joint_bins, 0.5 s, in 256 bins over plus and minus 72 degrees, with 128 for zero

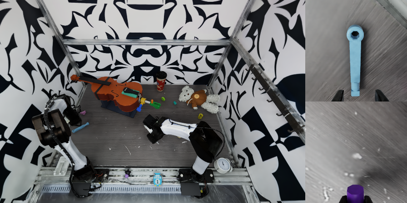R joints 49 97 60 -43 1 9, 214 -61 40, 11 11 -99, 63 -77 -2, 15. L joints 27 109 80 -59 1 -99, 316 464 60, 1 0 -100, 80 60 1, 33. Camera -137 -39 897, 61 -1 -79, 0 -100 1

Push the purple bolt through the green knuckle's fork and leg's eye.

137 124 122 129 138 171 0 128 128 128 128 128 128 95
